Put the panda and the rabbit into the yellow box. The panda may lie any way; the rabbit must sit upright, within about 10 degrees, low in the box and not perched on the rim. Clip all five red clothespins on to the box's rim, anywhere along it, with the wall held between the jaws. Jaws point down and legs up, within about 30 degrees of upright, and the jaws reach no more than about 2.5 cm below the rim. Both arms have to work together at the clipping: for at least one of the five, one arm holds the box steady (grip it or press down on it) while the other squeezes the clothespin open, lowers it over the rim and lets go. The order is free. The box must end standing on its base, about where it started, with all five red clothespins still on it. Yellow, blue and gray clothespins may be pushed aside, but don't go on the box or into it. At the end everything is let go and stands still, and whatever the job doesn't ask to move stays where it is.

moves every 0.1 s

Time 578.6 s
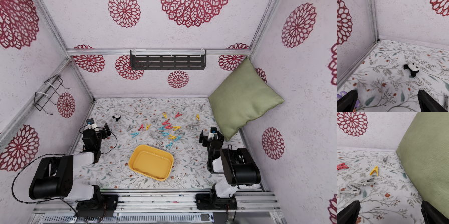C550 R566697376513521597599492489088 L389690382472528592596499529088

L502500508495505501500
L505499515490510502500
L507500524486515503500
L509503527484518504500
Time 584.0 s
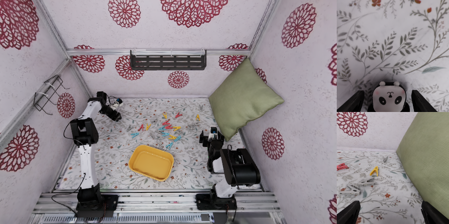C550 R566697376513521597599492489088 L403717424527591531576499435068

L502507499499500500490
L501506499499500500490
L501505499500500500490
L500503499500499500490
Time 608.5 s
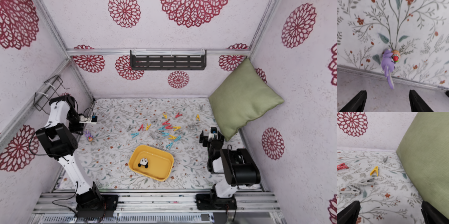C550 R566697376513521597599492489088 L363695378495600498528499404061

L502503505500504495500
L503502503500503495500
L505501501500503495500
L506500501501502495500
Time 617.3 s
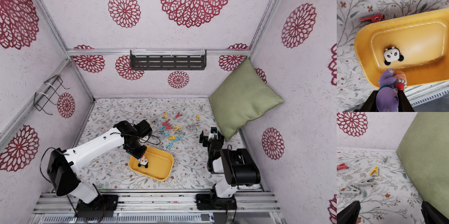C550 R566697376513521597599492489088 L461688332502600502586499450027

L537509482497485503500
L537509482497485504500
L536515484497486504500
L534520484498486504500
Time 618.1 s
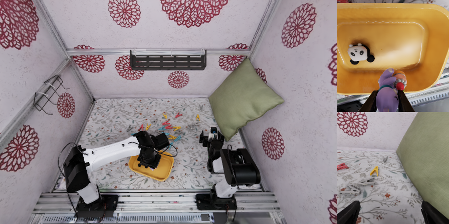C550 R566697376513521597599492489088 L476695323501600499593499464027

L502536503500498503500
L501536503500498503500
L500534502499499503500
L501528503499499503500
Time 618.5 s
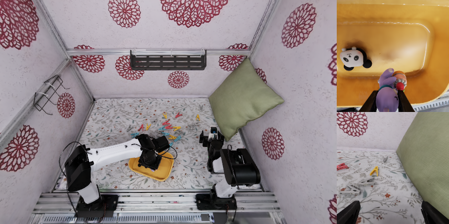C550 R566697376513521597599492489088 L477701323502600499594498465027

L501526502499499504500
L499525501499499504500
L497526500499499504500
L496527500499500505500
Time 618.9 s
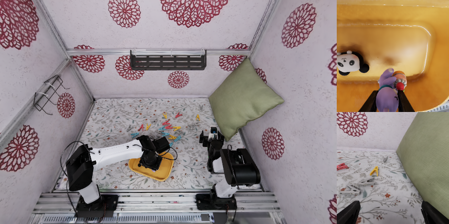C550 R566697376513521597599492489088 L478704323502600500594498466027

L497525500499500505500
L498524500499500505500
L496522500499500505500
L495520500499499505500
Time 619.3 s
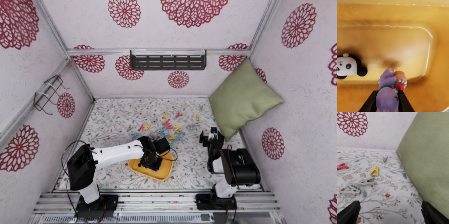C550 R566697376513521597599492489088 L478706324503600500594497466027

L495518500499499505500
L495517499499500505500
L495517499499500505500
L495517499499500505500
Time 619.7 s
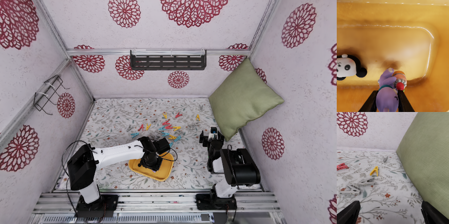C550 R566697376513521597599492489088 L478707323502600499594498466027

L495515499499500505500
L496509501500500503500
L498503502
hold
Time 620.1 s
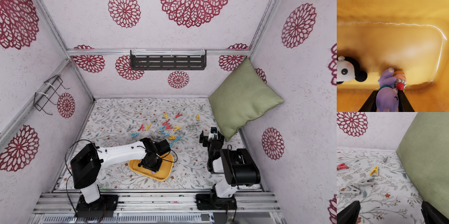C550 R566697376513521597599492489088 L477710324499600499594501466027

hold
hold
hold
hold
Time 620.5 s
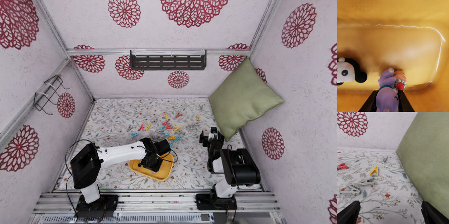C550 R566697376513521597599492489088 L477710324499600499594501466027

R491497504498494496500 L500500499499500500524
R482493508496488493500 L500500499499500500524
R476493512495483490500 L500485499500500500514
R471494514495480489500 L500470499
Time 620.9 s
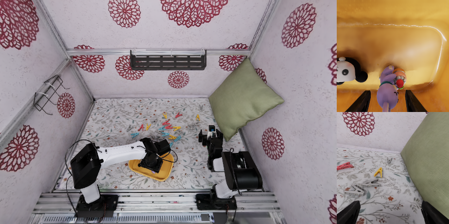C550 R563695378506522597599486498088 L477710324498600499594501466050

R475503510494483490500 L501465499
R473508508493482490495 L501456501
R472507509493481489495 L498451499
R474504509494483491500 L496455498
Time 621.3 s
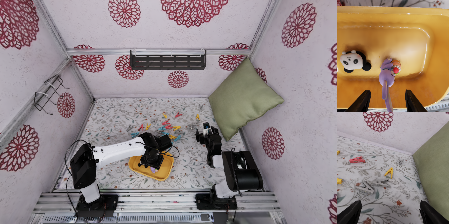C550 R557696381492527596596477514083 L479699325499600499594501466050

R473505510494482490493 L487455499506500498500
R472508509493481490493 L475458500511500496500
R475508507493483491500 L475463501512500496500
R472509508492482490493 L469475504516500495495
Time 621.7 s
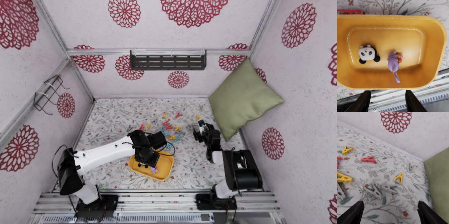C550 R550695385480532593591470530075 L474688324503600509594500466049

R469512508491480488493 L467489509520499494495
R465512510491477487489 L462498512523500494492
R465514510490476486492 L466495518527500490493
R465516508490475486489 L472492523530500488492
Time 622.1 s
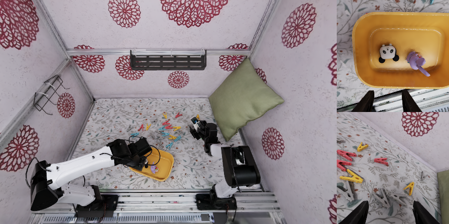C550 R543696389469539587581463546063 L460689324505597523594503467040

R465516507489475486493 L474492524531501487493
R465517505489474486490 L475495525531501488494
R465517504488474486493 L475497526531501488500
R467518502489476487489 L482506527527501489500
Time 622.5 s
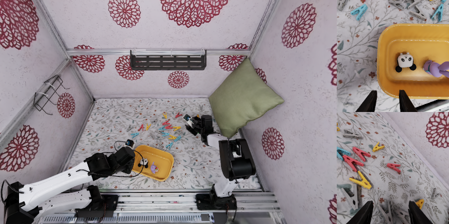C550 R533697395457550575563457565050 L448692327514587547594502467032

R469518500489477488493 L490514529524501490500
R474518496490481490500 L498514527520502492500
R474517497489480489493 L506502522516502493500
R471516499489478488493 L512487518513502492500
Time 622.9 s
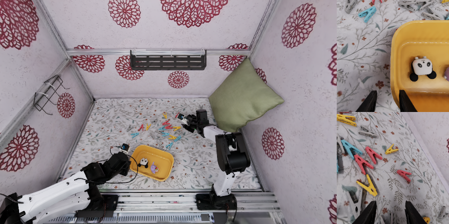C550 R525699398449561561542455579039 L442702331517578560595504468032

R468516502489476487489 L513480516511502492500
R467517500488475487492 L510484512508501494500
R469520496486475487500 L507487509506501495500
R470521494486475486500 L506489507505501496500
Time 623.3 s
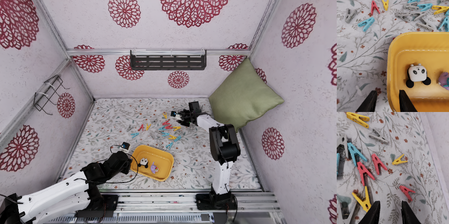C550 R516700404446569548521455587030 L444700333521575563594502467032

R470521493485475486500 L504490506504500497500
R470522491485475486500 L503493504503500498500
R473523490485476486500 L502496503
R478524486485479487500 L501497502
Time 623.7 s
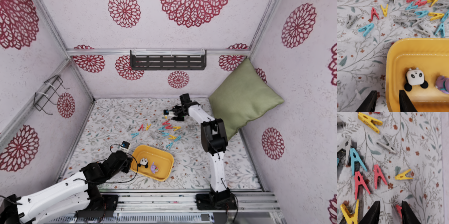C550 R504702410447579530492460591030 L445698335523572565594501466032

R484523483485482488500 L500498501
R490523482486486490500
R493522482488489491500
R496521483489492493500
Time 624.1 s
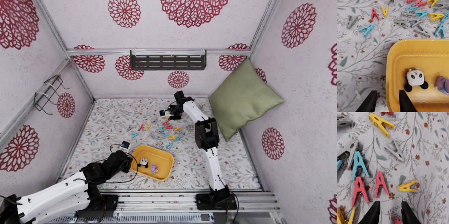C550 R500705410450584520478465591030 L445698335523572565594501467032

R496520484490493494500
R495518487491494494500
R495517488491494495500
R494517488492495495500
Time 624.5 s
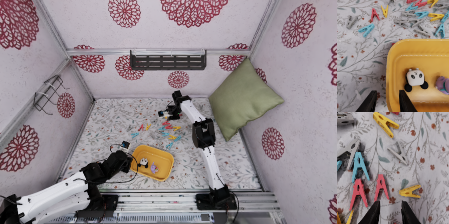C550 R497707411452587515471469591030 L445698335523572565594501467032

R496517486492496496500
R499515485492497496500
R500513487493497497500
R501511489493498498500
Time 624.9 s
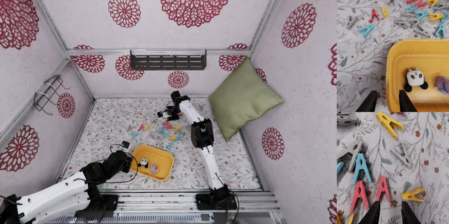C550 R497708410454588512469471590030 L445698335523572566594501467032

R500511489494498498500
R501511489494499498500
R500510490494499498500
R499508493496499499500
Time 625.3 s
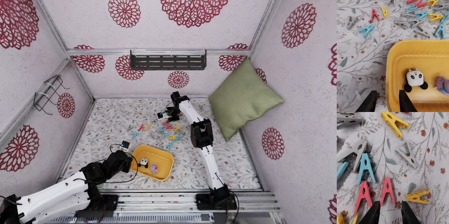C550 R497710408455589508468475591030 L445697335523572566594501467032

R499505496
R499500498
R500498499
hold
hold
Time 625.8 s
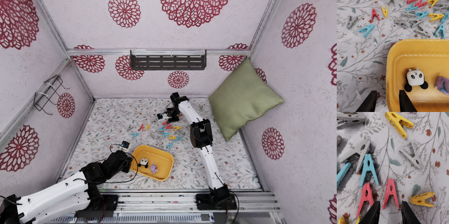C550 R497712407456589507467477591030 L445698335523572565594501467032

hold
R500497500
R499496501
R499495502
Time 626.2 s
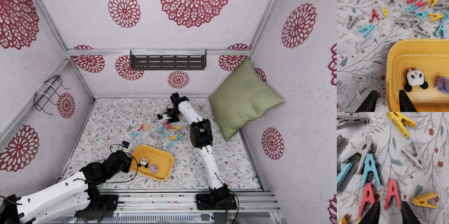C550 R497712407456589506467477592030 L445698335523572565594501467032

R499495502
R499495502
R499495502
R499495502
R499496502
R499496502
R500496502
R500496501
R500496501
R500494503501500500504 L501505505
R501492505 L503510509
R499497505 L504515511
R499511500 L507519510
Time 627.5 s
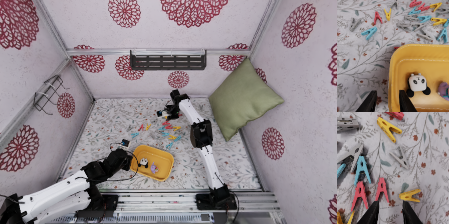C550 R496706410453588511467471590033 L444697337521571567595500469032

R501524494494499498500 L506518505
R501531494494500497500 L506517503499503500500
R500534494494500497500 L506512503500503498500
R499537495494500497500 L505514503
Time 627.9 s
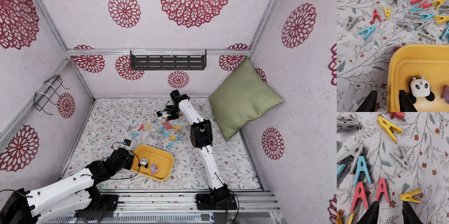C550 R496707410453588511467471590033 L445701340521572567595501469032

R498532496494500498500 L503514500
R497532496495500498500 L503513499499503500500
R497534496495500498500 L503512498
R497535496495500498500 L502513498
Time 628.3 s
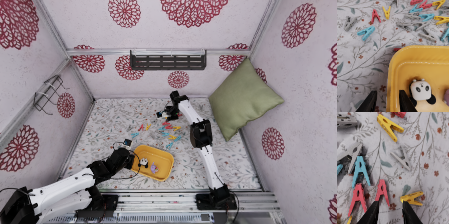C550 R495709410453588511467471590033 L446702341522571567595500469032

R497534495495500498500 L502513497498502501500
R498532495494500498500 L501512497498502501500
R499531495494500497500 L501511496
R499529495494501497500 L501510496
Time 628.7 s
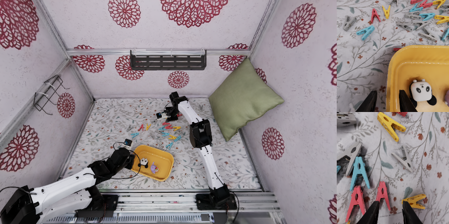C550 R494711410453588511467471590033 L446703341522571567595500469032

R499526495495501498500 L501510496
R499523496495501498500 L501509497
R500523496495501498500 L501506498
R501522496495501498500 L501502499
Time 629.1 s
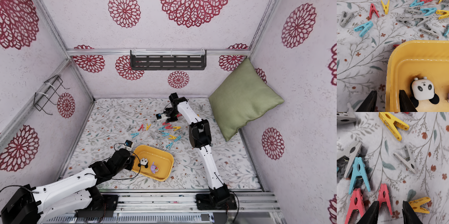C550 R494714409454588509466473590033 L446705340522572565595501468032

R501516497496501498500
R501507498
hold
R501497500
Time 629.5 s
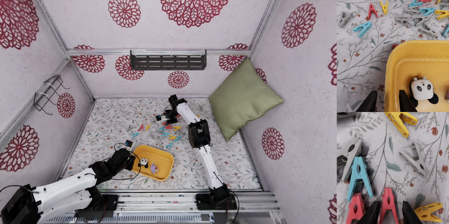C550 R494718409455589506466476591033 L446705340522572565594500467032

R501497500
R501497500
R501497501
R500497501
R500497501
hold
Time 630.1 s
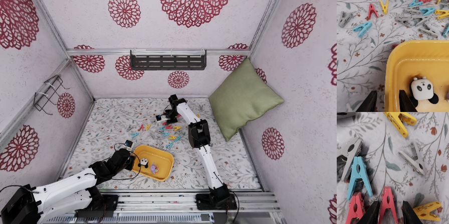C550 R494718409455589507467476591033 L446705340522572565594500467032

hold
hold
R500499500501500500481 L500500500500500500474
R500499500501500500481 L500500500500500500474
R500499500500500500489 L500500500500500500489
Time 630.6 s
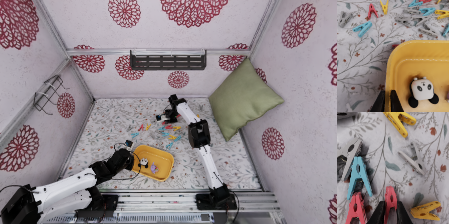C550 R494717409455589507467476591016 L446705340522572565594500467007

hold
hold
hold
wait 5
R500500500500500500524
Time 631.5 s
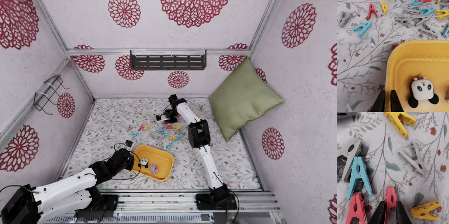C550 R494717409455589507467476591020 L446705340522572565594500467007

R500500500500500500524
R500500500500500500513
hold
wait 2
R503491499
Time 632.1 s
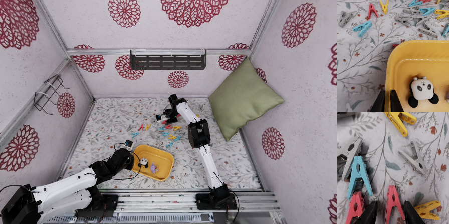C550 R494717409455589507467476591038 L446705340522572565594500467007

R506483499
R508475499
R510469500
R508475499
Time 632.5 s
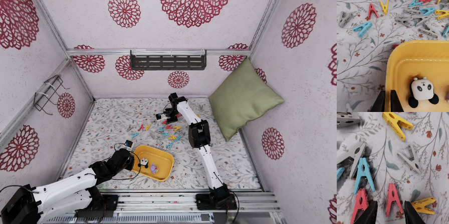C550 R495713408456589506467477591038 L446705340522572565594500467007

R508483499
R507488500
R505488502
R505488503503499502500
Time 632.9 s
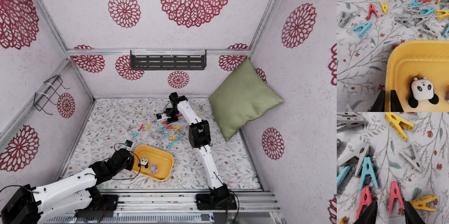C550 R495712407456590505467479592038 L446705340522572565594500467007

R504488504503499502500
R504489503503499502500
R502490501
R499492500
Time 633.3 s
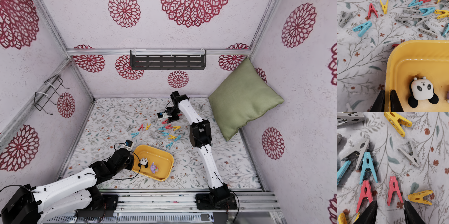C550 R497710408456590506467477591038 L446705340522572565594500467007

R497495500
R497501500
R498503500
R499504499
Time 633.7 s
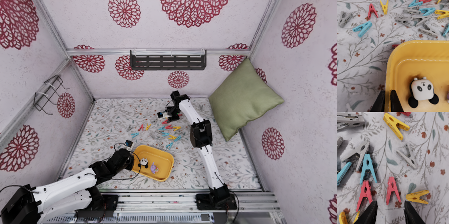C550 R497709408455589507466476591038 L446705340522572565594500467007

R499503500
R499502499
hold
hold
R498498500504500493500
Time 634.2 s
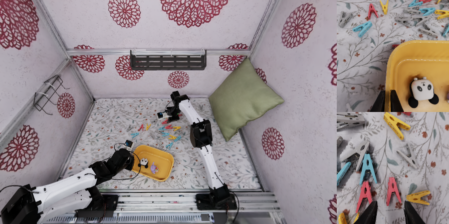C550 R497709408455589507466476591038 L446705340522572565594500467007

R496495500508499486500
R497498501510500484494
R496499501510500485494
R499501503509500487500
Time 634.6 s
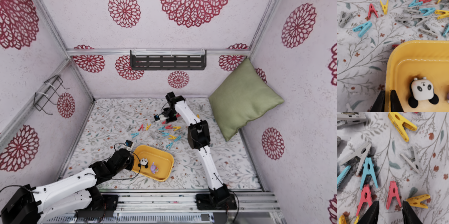C550 R494710407465593512461474588033 L446705340522572565594500467007

R503504506509501487500
R505507507508502488500
R506506505506502491500
R504501505505502494500
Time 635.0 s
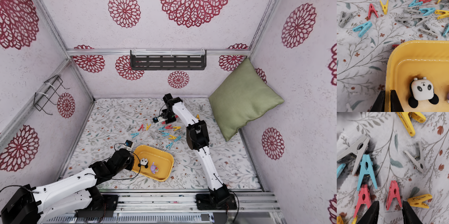C550 R495713407473595516458474587033 L446705340522572565594500467007

R503496505504502496500
R503494505504501497500
R502495504503501498500
R501495503503501498500
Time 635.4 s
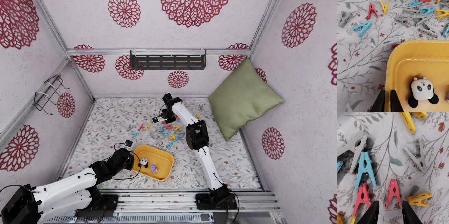C550 R495713408475595518458473587033 L446705340522572565594500467007

R501495502
R500497501
hold
R500502499
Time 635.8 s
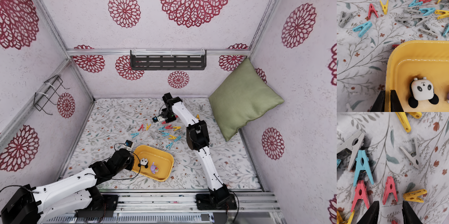C550 R495711409476595520458471586033 L446705340522572565594500467007

R501503499
R501503499
R501503499
R501503499
R500502499
R500502500
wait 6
R498505502
R496510504
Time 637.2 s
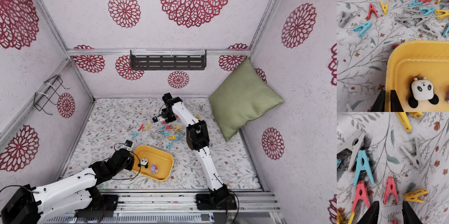C550 R495710409476595521458471586033 L446705340522572565594500467007

R496514505
R496521503
R497527501497500499500
R497523501
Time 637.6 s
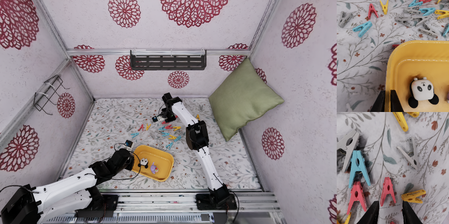C550 R495712410476595521459471586033 L446705340522572565594500467007

R496522502
R496521502
R495522502
R496522501
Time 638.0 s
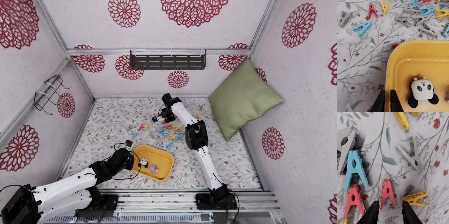C550 R494713410476595521459470586033 L446705340522572565594500467007

R496522501
R496521500
R497520499
R498520498
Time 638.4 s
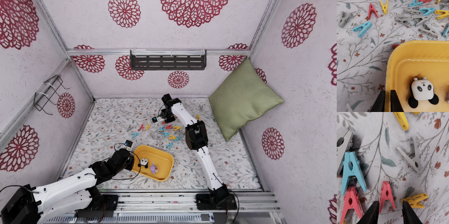C550 R494714411476595521459470586033 L446705340522572565594500467007

R498518498
R498518499
R498517498
R499516498
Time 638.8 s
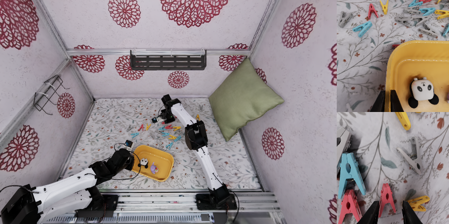C550 R493716411476595521459470586033 L446705340522572565594500467007

R499512498
R500505499
hold
hold
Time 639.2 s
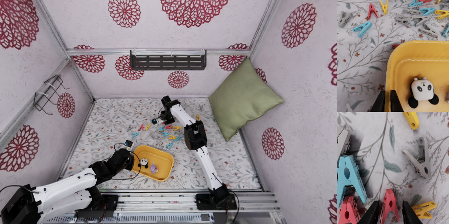C550 R493719410476595520459472587033 L446705340522572565594500467007

hold
hold
R500499500500500500481
R500499500500500500481
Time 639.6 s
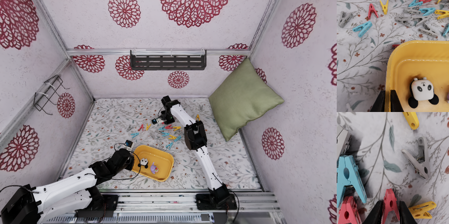C550 R493719410476595520459472587023 L446705340522572565594500467007

R500499500500500500490
R500499500500500500494
R500499500500500500494
R500499500500500500494
R500499500500500500504
hold
R500499500500500500490
R500499500500500500504
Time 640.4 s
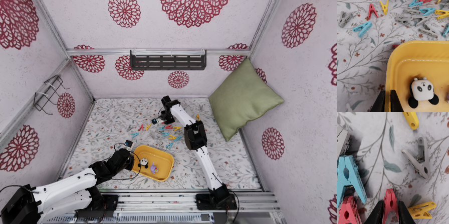C550 R493719410476595520459472587021 L446705340522572565594500467007

R500490500
R500480500
R505461491498503500500
R511448480496505499500
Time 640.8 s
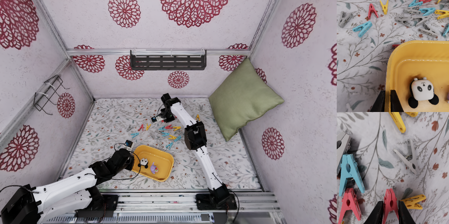C550 R493713410476595520460472587021 L446705340522572565594500467007

R518460466493508498500
R522464461494509498500
R523468460496510499500
R520474468500511500500
